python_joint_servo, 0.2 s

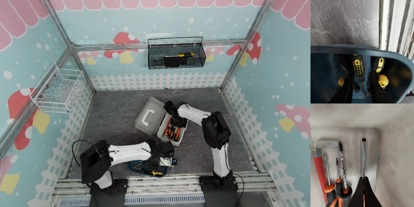R joints 33 120 90 -62 16 57, 349 -137 43, 11 -26 -96, -42 -89 19, 4. L joints -69 94 57 -50 2 30, 100 39 45, -2 -6 -100, -99 13 1, 36. Camera -109 42 890, 62 -1 -79, -3 -100 -1
right.servo_j([0.580, 2.091, 1.568, -1.088, 0.281, 0.989])
right.gripper.move(0.004)
left.servo_j([-1.200, 1.635, 1.001, -0.879, 0.028, 0.525])
left.gripper.move(0.036)

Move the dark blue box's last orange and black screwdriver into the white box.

right.servo_j([0.567, 2.101, 1.520, -1.014, 0.291, 0.973])
right.gripper.move(0.000)
left.servo_j([-1.200, 1.598, 1.114, -1.056, 0.022, 0.529])
left.gripper.move(0.042)
